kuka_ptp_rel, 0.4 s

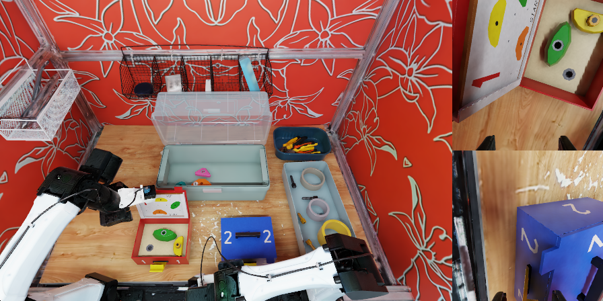R joints 97 86 59 -68 32 2, 64 -69 98, 53 -3 -85, 84 9 53, 31. L joints -16 66 74 -82 4 58, 201 235 216, 24 -13 -96, -94 -28 -19, 49. Camera -132 -56 877, 64 1 -76, 0 -100 -1

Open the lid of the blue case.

R: PTP_REL {A1 1.43, A2 4.23, A3 -4.57, A4 5.91, A5 6.32, A6 3.08}
R: GRIP(30.0)
L: GRIP(47.9)
